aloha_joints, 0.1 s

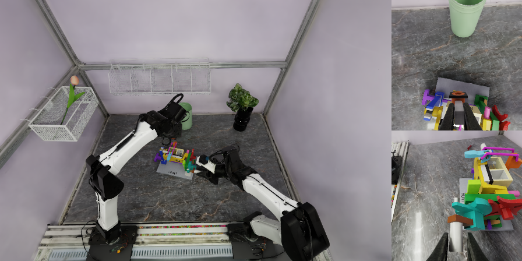R joints 23 67 35 -12 -44 -33, 230 -81 147, 22 84 -50, 97 -25 -1, 26. L joints -40 113 119 -68 -20 -31, 400 46 235, 54 -2 -84, -6 -100 -1, 9. Camera -117 -55 878, 63 -1 -77, -2 -100 0
[-0.705, 1.981, 2.078, -1.185, -0.358, -0.543, 0.10, 0.407, 1.166, 0.616, -0.210, -0.765, -0.568, 0.29]

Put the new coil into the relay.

[-0.786, 1.850, 1.954, -1.165, -0.334, -0.495, 0.00, 0.407, 1.166, 0.616, -0.210, -0.765, -0.568, 0.28]
